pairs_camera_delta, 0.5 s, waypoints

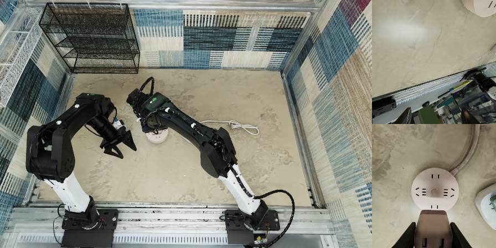R -126 10 930, -9 23 97, 97 -20 13, 39. L -228 108 875, 54 72 44, 84 -48 -24, 60. Camera 938, 1 -48 -88

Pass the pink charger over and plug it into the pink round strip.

R: position x=+0 y=+4 z=+2 rotation rx=-0.8 ry=+0.4 rz=-0.6 grip=-39 | L: position x=-1 y=+0 z=+0 rotation rx=-0.4 ry=-0.1 rz=-0.3
